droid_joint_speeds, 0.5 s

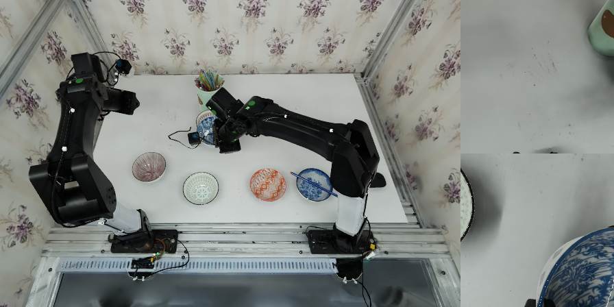R joints 52 110 95 -48 -4 -52, 272 79 142, 23 40 -89, 92 20 33, 5. L joints 14 84 79 -50 18 23, 375 344 223, 60 -17 -78, -26 -97 0, 18. Camera -179 29 818, 52 1 -85, 0 -100 -1

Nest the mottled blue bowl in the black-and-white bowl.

[-0.08, 0.47, 0.87, -0.40, 0.07, 0.12, 1.00, 0.00, 0.00, 0.00, 0.00, 0.00, 0.00, 0.80]
